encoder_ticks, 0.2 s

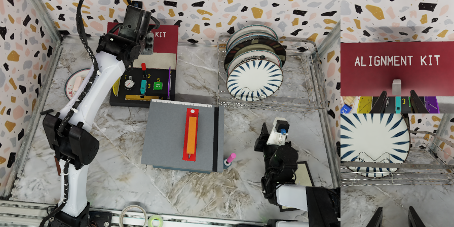R joints 3 88 10 63 8 -1, 351 -309 92, 97 -9 -24, -8 -100 5, 34. L joints -20 125 130 -50 -16 -14, 556 160 253, 74 3 -67, 3 -100 -1, 32. Camera -7 22 887, 43 2 -90, 8 -100 1
2084,3050,2160,2762,2135,2036,34,1821,3473,3525,1478,1867,1889,32

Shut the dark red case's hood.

2084,3050,2160,2762,2135,2036,35,1828,3492,3538,1473,1881,1885,32
